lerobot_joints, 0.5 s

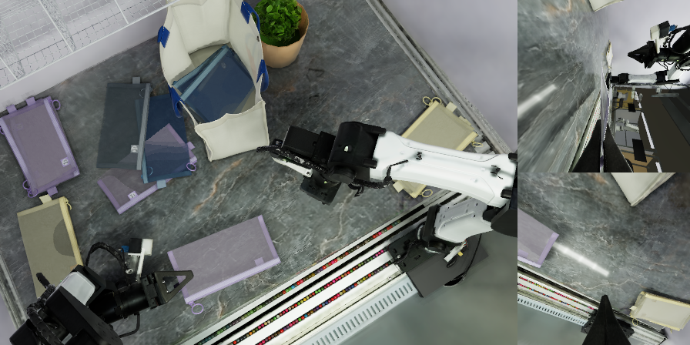R joints 41 88 74 -70 2 8, 223 -121 146, 9 5 -99, 53 -85 0, 0. L joints 17 119 50 -81 63 68, 198 209 75, -12 -97 -22, -11 -21 97, 3. Camera 102 87 1010, 22 -13 -97, -51 -86 0
{"right_j1.pos": 41.0, "right_j2.pos": 87.9, "right_j3.pos": 73.9, "right_j4.pos": -70.4, "right_j5.pos": 1.7, "right_j6.pos": 8.0, "right_grip.pos": 0, "left_j1.pos": 17.3, "left_j2.pos": 118.6, "left_j3.pos": 49.9, "left_j4.pos": -81.2, "left_j5.pos": 62.5, "left_j6.pos": 68.0, "left_grip.pos": 3}

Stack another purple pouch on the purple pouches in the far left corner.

{"right_j1.pos": 24.4, "right_j2.pos": 88.7, "right_j3.pos": 80.0, "right_j4.pos": -71.0, "right_j5.pos": 2.6, "right_j6.pos": 12.7, "right_grip.pos": 0, "left_j1.pos": 18.6, "left_j2.pos": 115.9, "left_j3.pos": 49.3, "left_j4.pos": -86.3, "left_j5.pos": 64.6, "left_j6.pos": 67.8, "left_grip.pos": 0}
